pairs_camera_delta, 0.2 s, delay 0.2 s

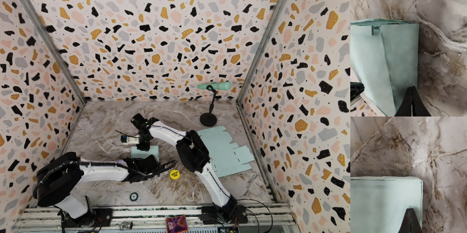R -199 177 907, -40 60 69, -8 -78 62, 0. L -172 271 865, -7 13 99, 4 99 -13, 0. Camera 858, 1 -66 -75

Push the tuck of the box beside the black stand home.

R: position x=+2 y=+3 z=+4 rotation rx=-0.2 ry=+0.8 rz=-0.3 grip=+1 | L: position x=+3 y=-4 z=+4 rotation rx=+0.4 ry=+0.1 rz=-0.5
